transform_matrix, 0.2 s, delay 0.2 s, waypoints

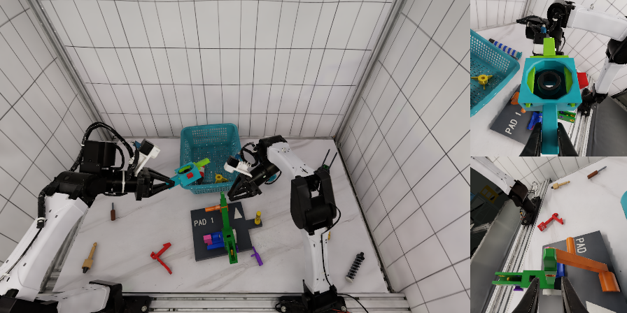R 301 -52 183, -43 79 -43, 84 19 -50, 22. L 261 123 319, 24 -88 -41, -77 -44 47, 14. Camera -123 -60 886, 65 0 -76, 0 -100 0
right matrix: 0.320 0.843 -0.432 0.301 0.580 0.187 0.793 -0.052 0.749 -0.504 -0.429 0.183; gripper: 0.022
left matrix: 0.595 -0.766 0.243 0.261 -0.202 -0.435 -0.877 0.123 0.778 0.472 -0.414 0.319; gripper: 0.014

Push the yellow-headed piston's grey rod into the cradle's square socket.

right matrix: 0.322 0.843 -0.432 0.301 0.580 0.184 0.793 -0.052 0.748 -0.506 -0.430 0.183
left matrix: 0.596 -0.802 0.019 0.210 -0.249 -0.207 -0.946 0.084 0.763 0.560 -0.323 0.329; gripper: 0.000
